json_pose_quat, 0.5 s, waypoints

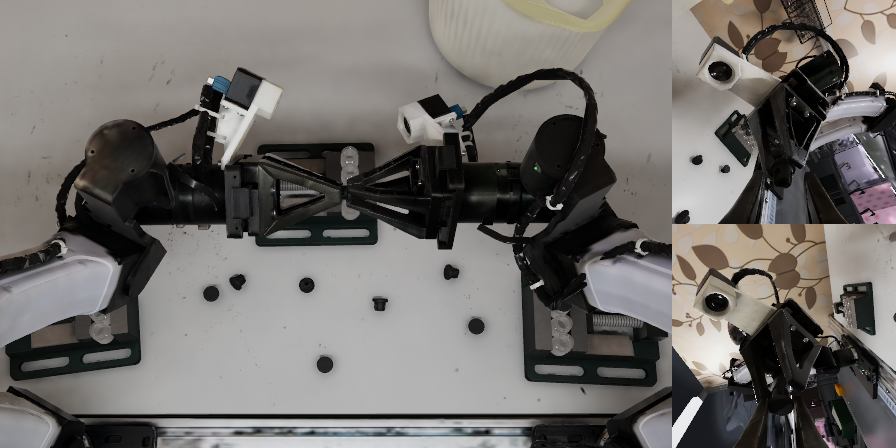R 229 -16 214, 1 100 -1, -28 0 -96, 17. L 228 16 215, 0 -100 0, -51 0 86, 27. Camera -34 3 878, 33 1 -94, 0 -100 -1
{"right": {"position": [0.229, -0.016, 0.214], "rotation": [0.698, -0.702, 0.102, 0.098], "gripper": 0.017}, "left": {"position": [0.228, 0.016, 0.215], "rotation": [0.681, 0.683, -0.185, 0.186], "gripper": 0.027}}

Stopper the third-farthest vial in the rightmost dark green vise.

{"right": {"position": [0.216, -0.075, 0.200], "rotation": [0.592, -0.794, 0.112, 0.079], "gripper": 0.000}, "left": {"position": [0.222, 0.049, 0.202], "rotation": [0.635, 0.731, -0.172, 0.183], "gripper": 0.028}}
